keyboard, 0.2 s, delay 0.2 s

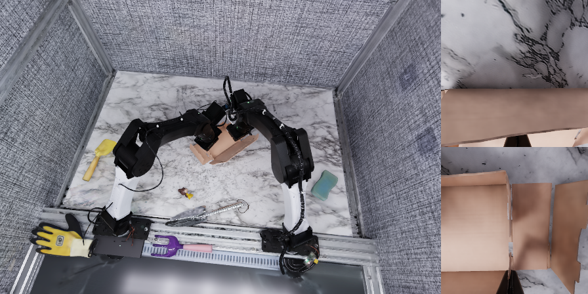R 82 873 513, -13 98 17, 81 1 58, 1. L -21 900 489, 19 96 19, 66 -27 70, 0. Camera 915, 1 89 46, 100 -2 0

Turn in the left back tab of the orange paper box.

R> a2 f1 w2 k4 l2 x1
